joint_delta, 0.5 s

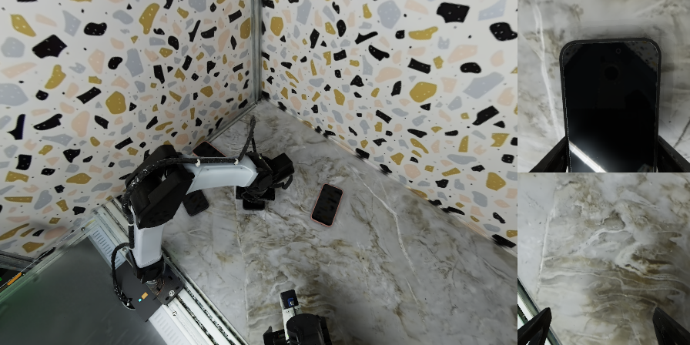R joints 56 71 40 -32 -1 -1, 157 -69 85, 25 38 -89, 83 -55 0, 93. L joints -15 115 77 -49 -17 -56, 375 257 32, 14 26 -95, 67 -73 -10, 74. Camera 120 2 769, 38 35 -86, 67 -74 0

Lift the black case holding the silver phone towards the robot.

L475332315634561748486
